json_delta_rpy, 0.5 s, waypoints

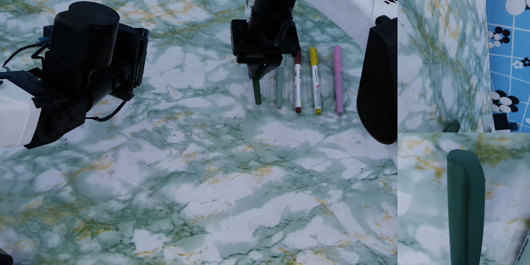R 396 -41 49, -4 6 -100, 13 -99 -7, 10. L 362 142 140, 84 -25 -48, 46 -14 88, 32. Camera -109 9 707, 49 5 -87, 10 -100 0

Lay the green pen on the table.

{"right": {"position": {"x": 20.5, "y": -10.1, "z": -22.0}, "rotation": {"roll": -3.6, "pitch": -2.4, "yaw": -7.3}, "grip": 0.00}, "left": {"position": {"x": -0.4, "y": 1.8, "z": 2.9}, "rotation": {"roll": -0.5, "pitch": 0.1, "yaw": 0.5}, "grip": 0.34}}
